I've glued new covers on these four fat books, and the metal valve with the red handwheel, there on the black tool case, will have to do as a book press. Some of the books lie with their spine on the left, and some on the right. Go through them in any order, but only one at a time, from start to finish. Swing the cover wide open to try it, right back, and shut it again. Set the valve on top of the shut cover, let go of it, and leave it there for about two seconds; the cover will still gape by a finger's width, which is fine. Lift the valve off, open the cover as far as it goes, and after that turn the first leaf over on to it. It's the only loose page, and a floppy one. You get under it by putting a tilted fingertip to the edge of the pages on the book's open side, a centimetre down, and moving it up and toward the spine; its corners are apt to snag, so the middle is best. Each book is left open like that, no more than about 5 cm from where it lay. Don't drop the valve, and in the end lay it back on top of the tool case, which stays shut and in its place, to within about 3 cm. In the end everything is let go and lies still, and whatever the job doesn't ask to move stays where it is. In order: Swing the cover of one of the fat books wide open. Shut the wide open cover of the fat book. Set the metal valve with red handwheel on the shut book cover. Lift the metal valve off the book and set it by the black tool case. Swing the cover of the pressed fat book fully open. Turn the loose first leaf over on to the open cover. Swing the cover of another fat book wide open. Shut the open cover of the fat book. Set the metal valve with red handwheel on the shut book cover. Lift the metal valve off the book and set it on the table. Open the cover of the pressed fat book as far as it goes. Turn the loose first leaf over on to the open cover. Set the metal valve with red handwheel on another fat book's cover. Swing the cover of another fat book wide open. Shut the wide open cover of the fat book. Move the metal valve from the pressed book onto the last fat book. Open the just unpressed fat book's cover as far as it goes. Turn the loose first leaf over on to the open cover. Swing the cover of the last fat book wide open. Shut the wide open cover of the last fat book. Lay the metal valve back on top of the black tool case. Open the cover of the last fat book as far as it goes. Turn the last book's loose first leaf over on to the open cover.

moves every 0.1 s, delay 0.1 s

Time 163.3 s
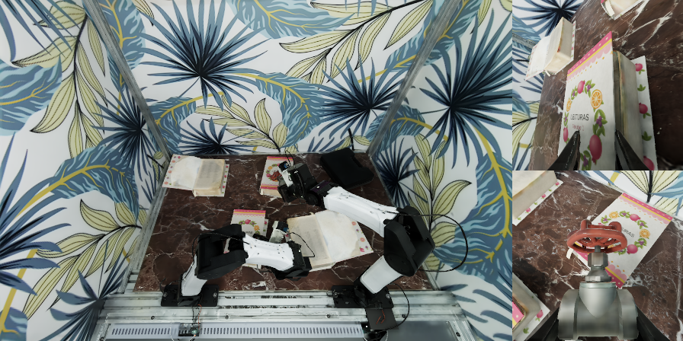C550 R526679380470572562587493550058 L495696334459550576571570492033

L473461502480487488500
L473465499477488486500
L474471497476489485500
L472477496475491484500
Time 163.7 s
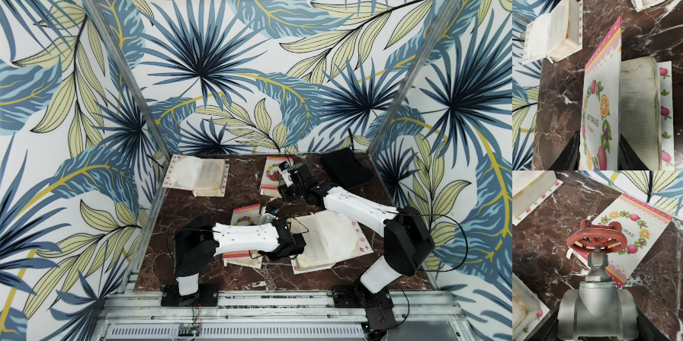C550 R526679380470572562587493550058 L488685337457565562580559494033

L472478495475492483500
L472481495475494482500
L474483494476497481500
L475487495478499480500
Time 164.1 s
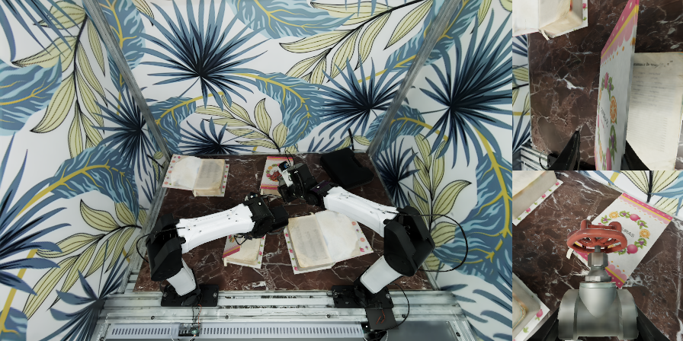C550 R526679380470572562587493550058 L477678338461582542589545494033

L476489495480501480500
L477493495481503480500
L479497495483504479500
L480501496484506479500
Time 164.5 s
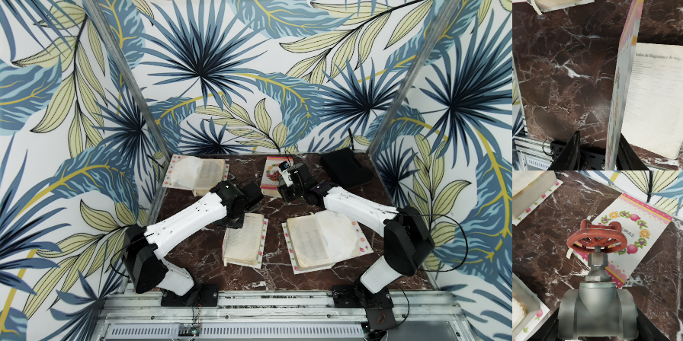C550 R526679380470572562587493550058 L465675339473593525596529495033

L483503498486507478500
L486505500489508476500
L489507502492509475500
L491509503495509474500
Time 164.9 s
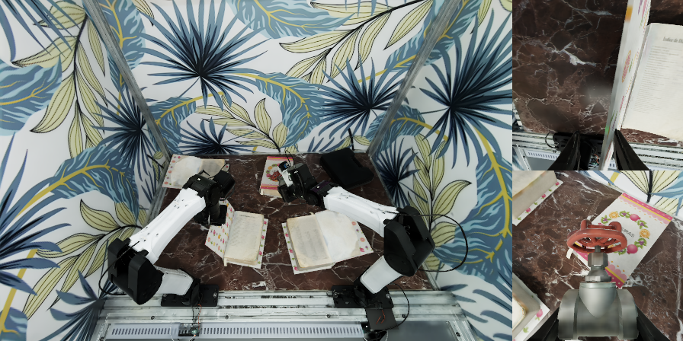C550 R526679380470572562587493550058 L453677338487599507599514495033

L493510506498510473500
L494512508500510472500
L494514511503510472500
L496516512505510471500
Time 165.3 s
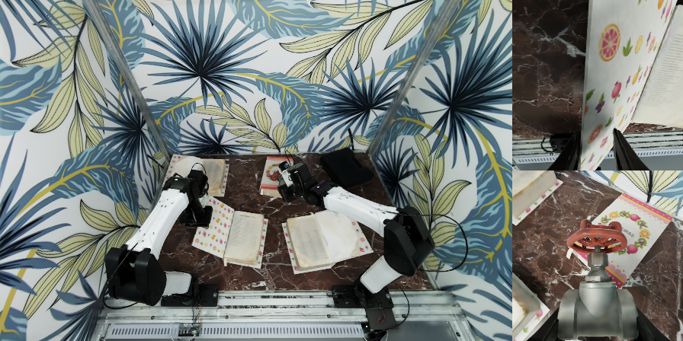C550 R526679380470572562587493550058 L444683337505600497600495496033

L496519514507509470500
L499522515509508471500
L501520516511507473500
L504515517513507476500
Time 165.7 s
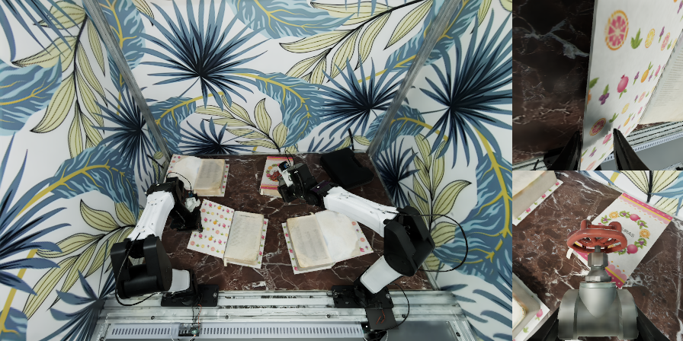C550 R526679380470572562587493550058 L438691336527596494596473498033

L508506516513506481500
L510504516513505483508
L510503516513503484508
L509504515512502485505
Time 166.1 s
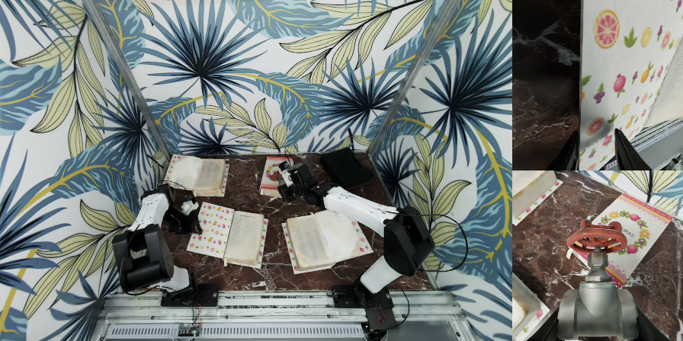C550 R526679380470572562587493550058 L437696337540592495592460494038

L507504515512501486500
L506503515512501488500
L505503515512500488500
L505503514511500489500
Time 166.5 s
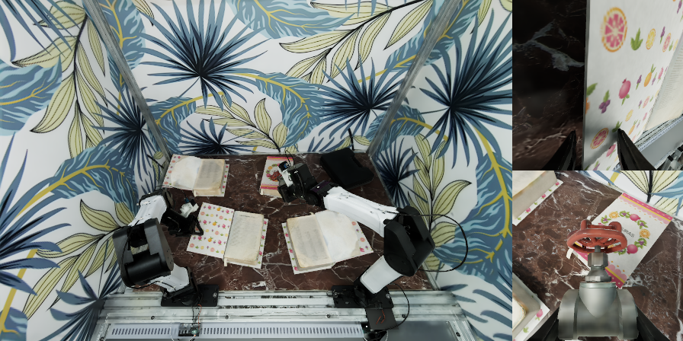C550 R526679380470572562587493550058 L437699337547588497588453494040

L504503514511500490500
L504502514510501492500
L503502513510501494500
L503501512509501496500
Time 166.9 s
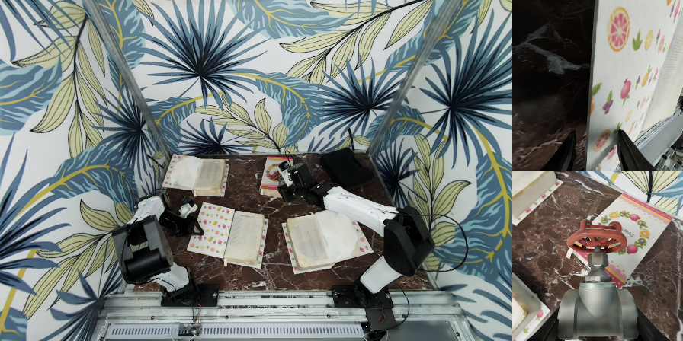C550 R526679380470572562587493550058 L438700337553584499584447494040

L502501512509501497500
L502501512509501498500
L502501512509501498500
L501501511507501498500
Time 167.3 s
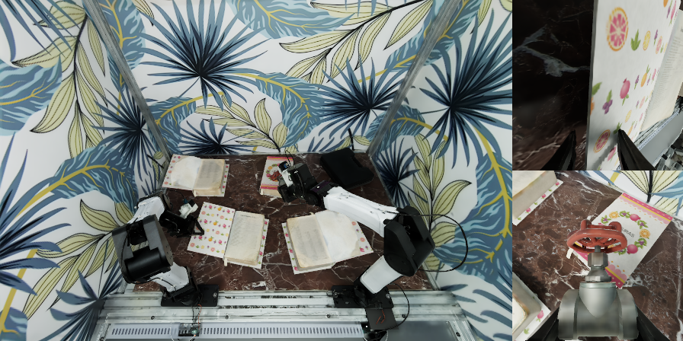C550 R526679380470572562587493550058 L438700338555584501583445493040

L500501510507501499500
L499501509506500499500
L499501507505500500500
L498501505503500501500
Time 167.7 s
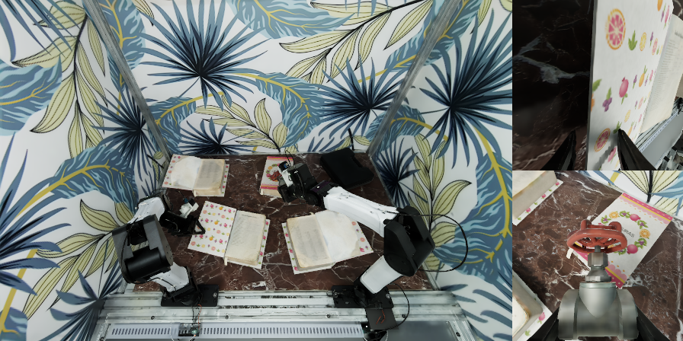C550 R526679380470572562587493550058 L439700339557582504582444490040

L497501504
L496501502
L497501502
L497501501
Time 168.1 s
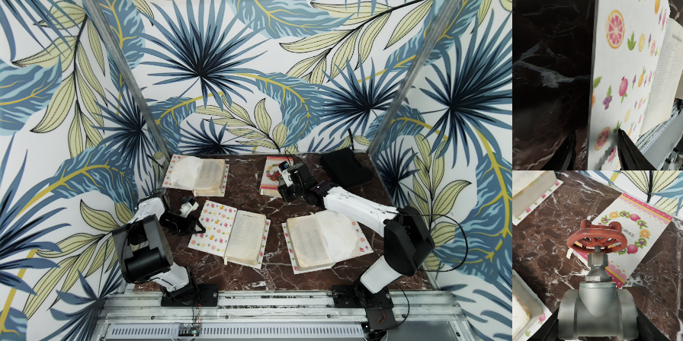C550 R526679380470572562587493550058 L439700340557582505582443489041

L497500501
L498500501
L498500501
L498500500
L498500500
L498500500
hold
L498500500
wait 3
L501489500498501508500
L504477499497502515500
L510468498497502521500
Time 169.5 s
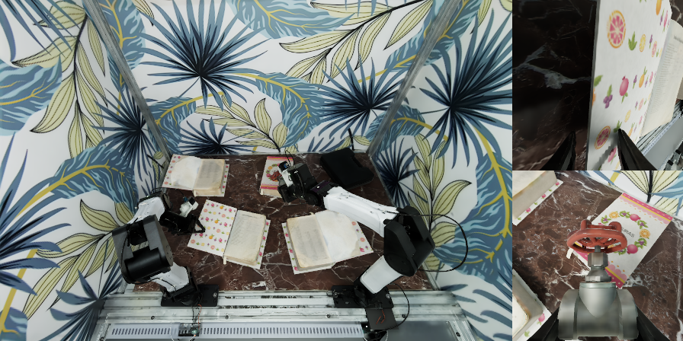C550 R526679380470572562587493550058 L438700341553585505585448488041

L517462493496500519500
L524463485493497516500
L526466480492494514500
L529468479493493513500
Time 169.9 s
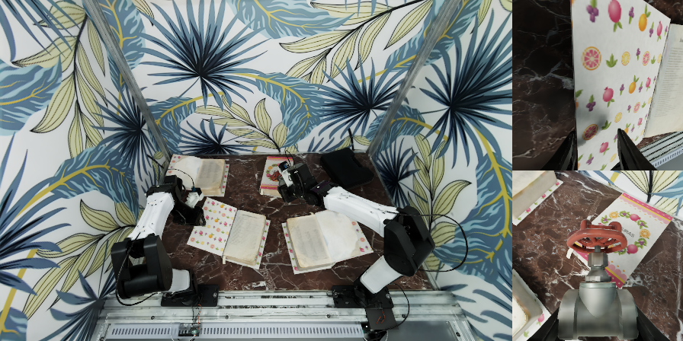C550 R526679380470572562587493550058 L440690345527596508595475480041

L531470477494492512500
L531473477495492511500
L530477476496492511500
L529481476498492510500
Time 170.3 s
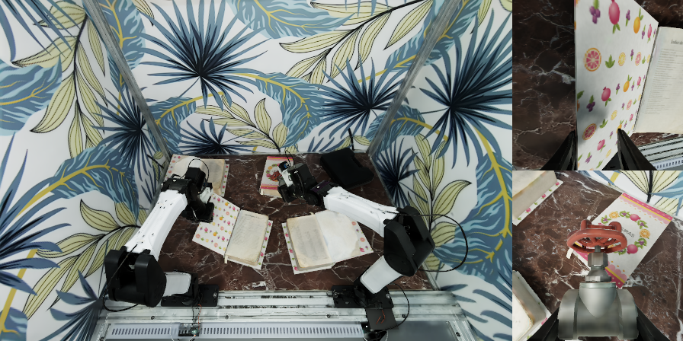C550 R526679380470572562587493550058 L449681344507599511598495480041

L529484476499492510500
L528488476501492510500
L528490477501492511500
L527496479502492512500
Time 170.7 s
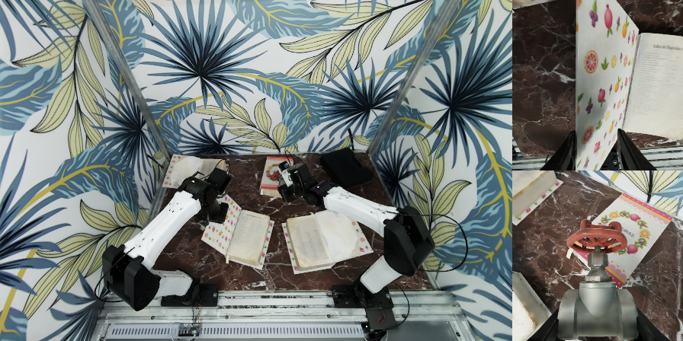C550 R526679380470572562587493550058 L459675342494598519598510481041

L526499481503492514500
L525503481505493514492
L524505482507494515492
L521508483510495516495
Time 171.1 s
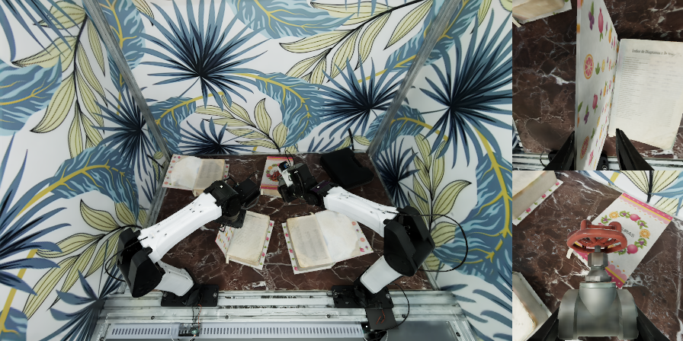C550 R526679380470572562587493550058 L472675340482594529595524482035

L520510485512496516500
L517511486514498517500
L516512488515499517500
L514513489516501517500
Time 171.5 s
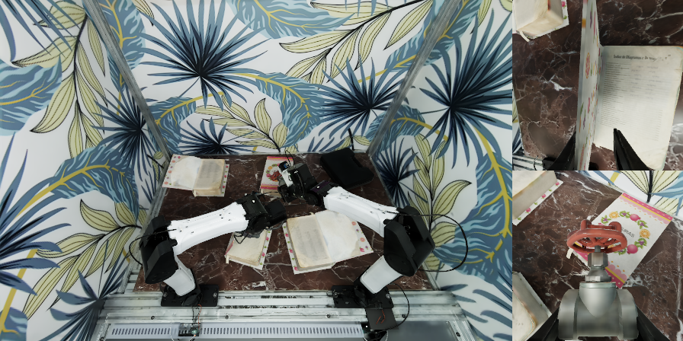C550 R526679380470572562587493550058 L483680337470585543590540485033

L513514490517503517500
L511516491518505517500
L509518492519507517500
L508521493517507516494
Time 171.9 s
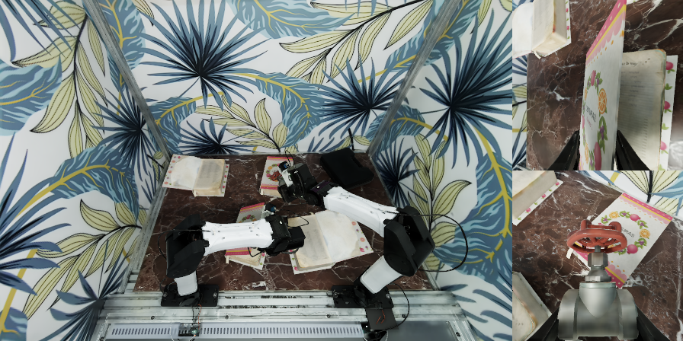C550 R526679380470572562587493550058 L491686335462570561583555488033

L506522493515507515494
L506521494512506513495
L505520493510505512500
L504516493506503510500
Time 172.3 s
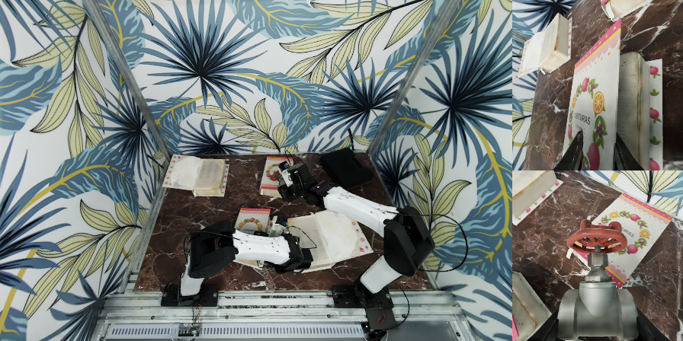C550 R526679380470572562587493550058 L498694335462555575575565491026

L502511493502501508500
L506499493500499504500
L510489493498499501500
L507474492497499496506
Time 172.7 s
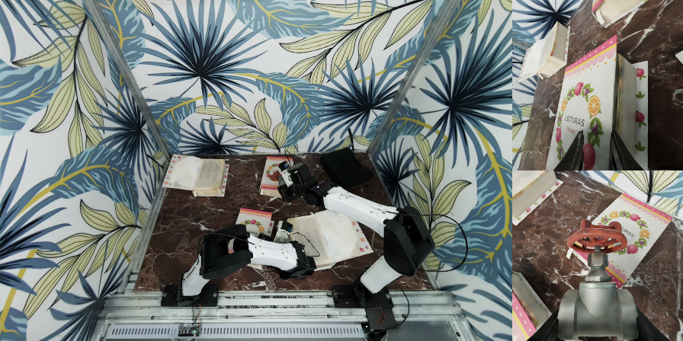C550 R526679380470572562587493550058 L503698335464551578575566492026

L499463491495499493506
L490468490494499497500
L488475490494499500500
L487489490494499505500
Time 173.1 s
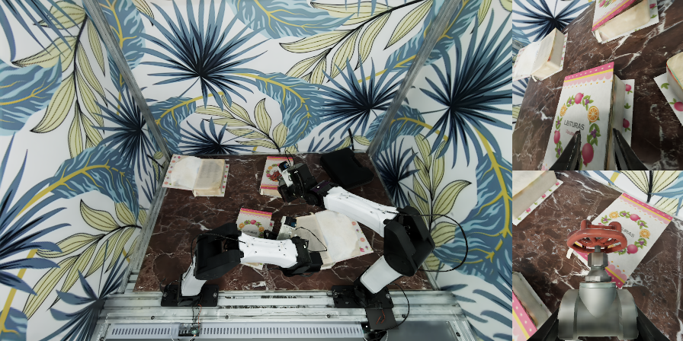C550 R526679380470572562587493550058 L507690335471553579583555493031

L485499489493499508500
L485499489493499509500
L485500489493499509500
L486499491494499508500
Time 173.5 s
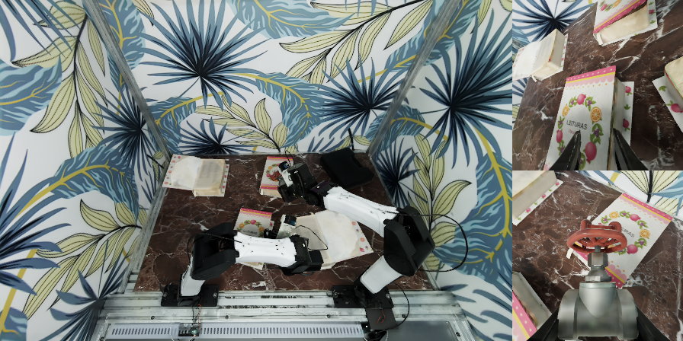C550 R526679380470572562587493550058 L507688335471554579583555493031

L488498493495499507500
L491497496497500505500
L494497498498500503500
L497497499
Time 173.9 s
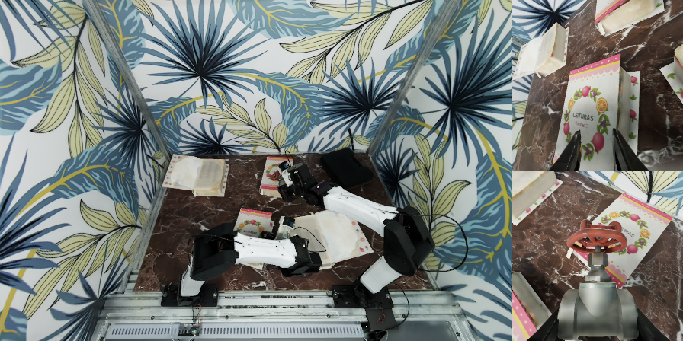C550 R526679380470572562587493550058 L504689333467556576580559491031

L499497500
L500497501
L501498501
hold
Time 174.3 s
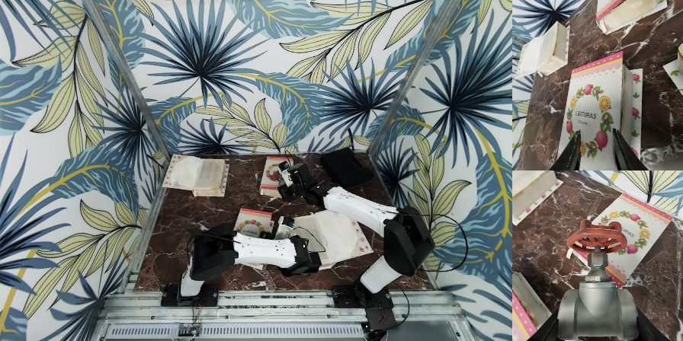C550 R526679380470572562587493550058 L504688332467557575580560490031

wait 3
L488498508501496500500
L474496516501491500500
L465495520501488501500
L458496524501486502500
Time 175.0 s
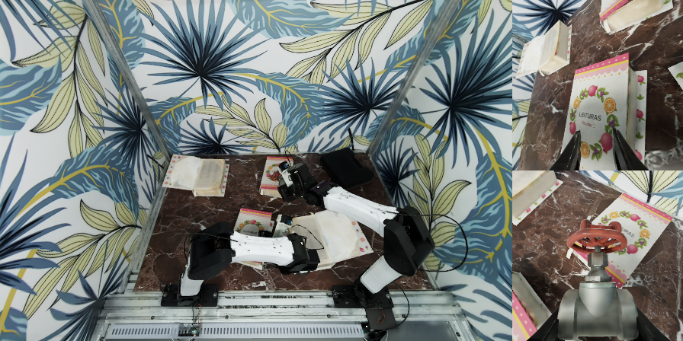C550 R526679380470572562587493550058 L501687334465557574580559493031

L457497523501486502500
L458498521501487503500
L458497523501486503500
L459497524501486503500
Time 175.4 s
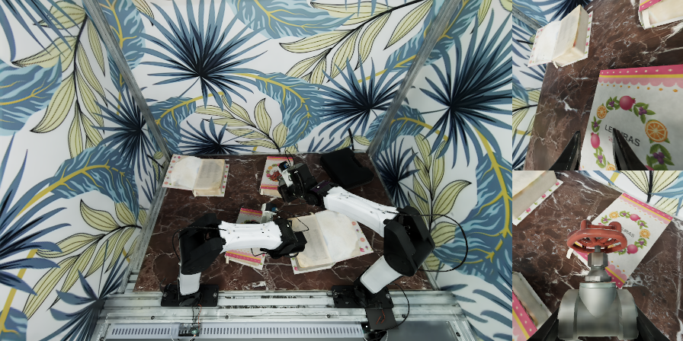C550 R526679380470572562587493550058 L488685342454557568580560505031

L459498524501487504500
L459498524500488504500
L461497524500489505500
L463497525501489504500
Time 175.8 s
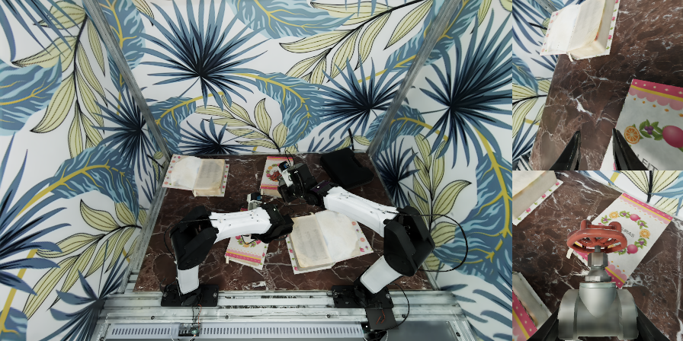C550 R526679380470572562587493550058 L475684349442557559578560518031

L464497527501489504500
L464497528501489504500
L465497528501490504500
L466496529502490504500
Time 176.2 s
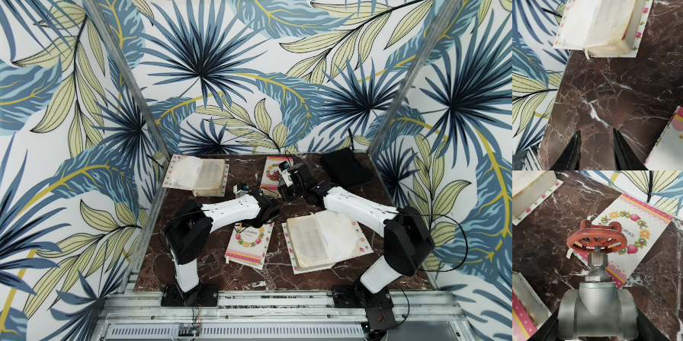C550 R526679380470572562587493550058 L463683357433556549573563528031

L467495531502490504500
L469495531502490504500
L468498532501489505500
L467501531500489506500
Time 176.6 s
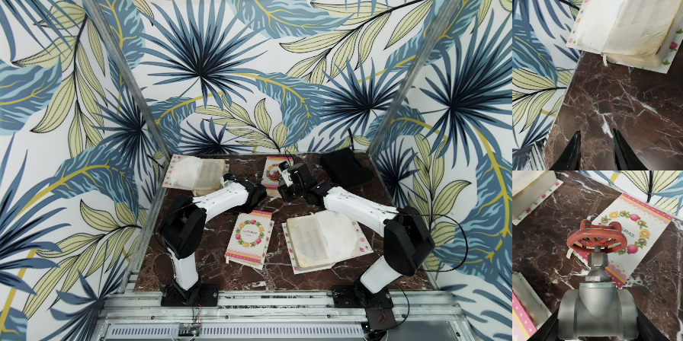C550 R526679380470572562587493550058 L451681365426555539568563539031

L467504530499489507500
R493503487500497500490 L466504529499489507500
R485506474500495499490 L466503529499490507500
R479508462500493499490 L465503529498489507500
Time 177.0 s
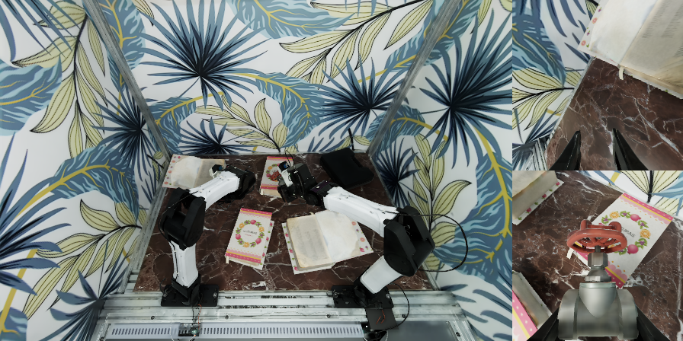C550 R525680379469572562586493551058 L440680373420553529560564548031

R485506468500495499490 L475504520497493506500
R489500470501496501490 L486505511497497506500
R490496471502497501490 L494506503497500505500
R488496463502497500490 L498506502497501505500
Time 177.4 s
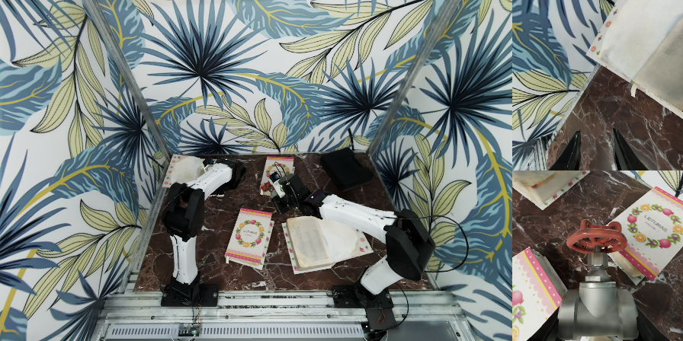C550 R517682368465574557580493559058 L433679379417552521554565554031

R490497470 L499506502497501504500
R489499470500497500490 L498506502497501504500
R491501470500498499490 L499506502498501504500
R489502465500497498490 L499504502499500503500
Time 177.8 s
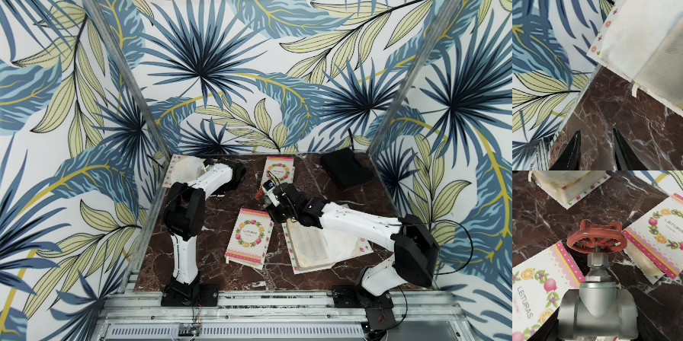C550 R510680359459572556576493564058 L433680379416551521553567552031

R493502470499497498490 L499502501
R491503472499497499490
R490503473500497499490
R484503469500496499490
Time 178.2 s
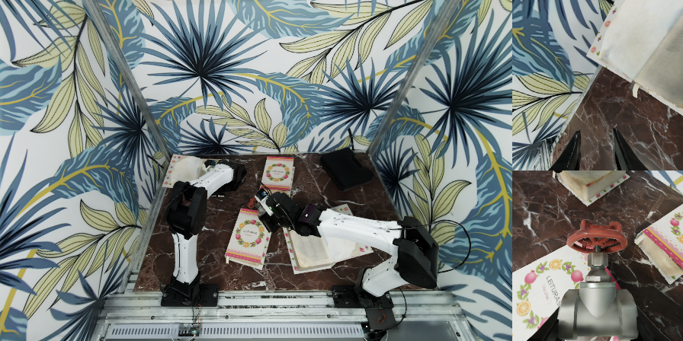C550 R504680349455573552571494570058 L432681379415549521552569551031

R488504475500496499490
R484507479500496499490
R480510483501496499490
R481510486501497499490
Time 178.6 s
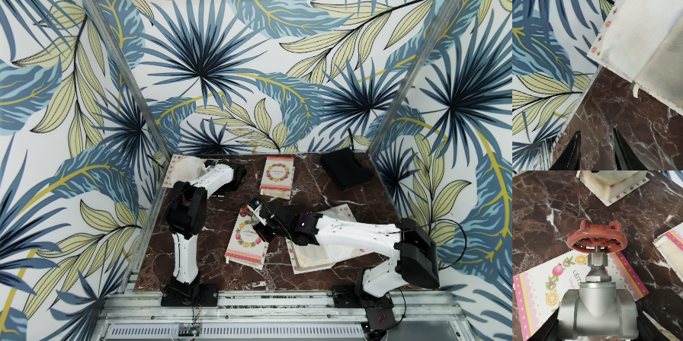C550 R498681340451573549566494575058 L432681379415549520552569551031

R472512486501495500490
R469510491502495502490
R472505497503497503490
R481510499502498503490
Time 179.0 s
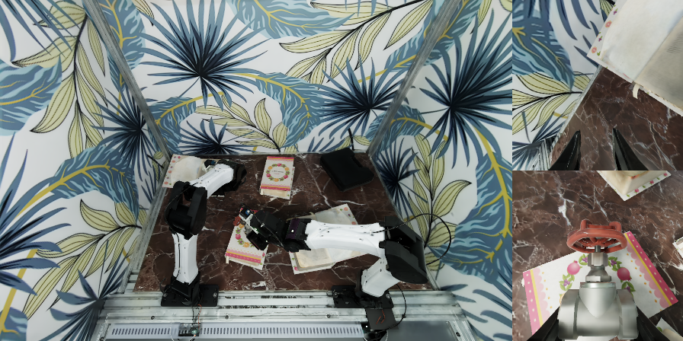C550 R490686335450574545560493579058 L432681379415549521552568552031

R490512502502499503490
R494514503502500503490
R498518502
R503522501
